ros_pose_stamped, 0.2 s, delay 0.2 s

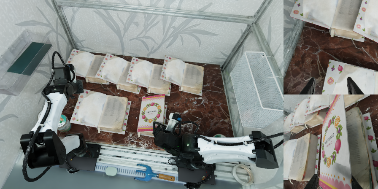R 139 -91 129, 75 39 -53, -3 -79 -62, 44. L 300 370 184, 64 14 -76, 21 -98 0, 45. Camera -183 -19 918, 54 3 -84, 9 -100 2
right_pose: {position: {x: 0.1393, y: -0.0913, z: 0.1291}, orientation: {x: -0.864, y: 0.146, z: -0.384, w: 0.292}}
right_gripper: {position: 0.0439}
left_pose: {position: {x: 0.2999, y: 0.3699, z: 0.1840}, orientation: {x: -0.932, y: -0.101, z: -0.347, w: 0.035}}
left_gripper: {position: 0.0451}

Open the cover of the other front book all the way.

right_pose: {position: {x: 0.1333, y: -0.0465, z: 0.1683}, orientation: {x: -0.878, y: 0.024, z: -0.445, w: 0.172}}
right_gripper: {position: 0.0442}
left_pose: {position: {x: 0.3001, y: 0.3699, z: 0.1840}, orientation: {x: -0.932, y: -0.101, z: -0.347, w: 0.035}}
left_gripper: {position: 0.0444}
